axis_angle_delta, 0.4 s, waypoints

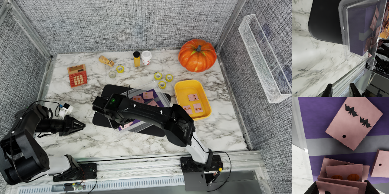R 215 64 89, 15 -4 -99, 35 -93 9, 55. L 194 266 101, 12 -76 -64, 12 -63 77, 24. Camera -87 -25 889, 47 -3 -88, -6 -100 0

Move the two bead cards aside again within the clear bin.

right position: 0.5 -0.3 2.1; rotation: 0.57 0.82 0.02 10.8; gripper: 5.0
left position: 0.0 0.0 0.0; rotation: -0.05 0.40 -0.91 0.1; gripper: 2.5
